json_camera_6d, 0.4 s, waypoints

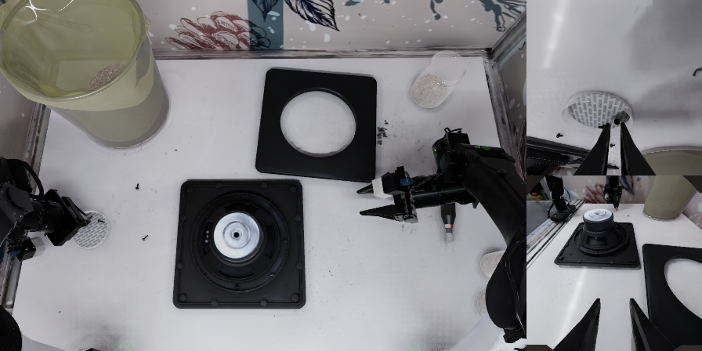R 206 54 769, -87 20 45, -6 -95 31, 41. L -397 97 840, 20 16 97, -66 -71 26, 15. Camera 848, -1 -31 -95
{"right": {"position": [0.206, 0.054, 0.769], "rotation": [-0.489, -0.249, -0.836, -0.055, -0.948, 0.315], "gripper": 0.041}, "left": {"position": [-0.397, 0.097, 0.840], "rotation": [-0.726, 0.687, 0.039, -0.657, -0.709, 0.257], "gripper": 0.015}}

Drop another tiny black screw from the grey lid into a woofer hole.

{"right": {"position": [0.206, 0.054, 0.769], "rotation": [-0.497, -0.251, -0.830, -0.053, -0.947, 0.318], "gripper": 0.040}, "left": {"position": [-0.399, 0.097, 0.849], "rotation": [-0.722, 0.691, 0.041, -0.660, -0.706, 0.257], "gripper": 0.014}}
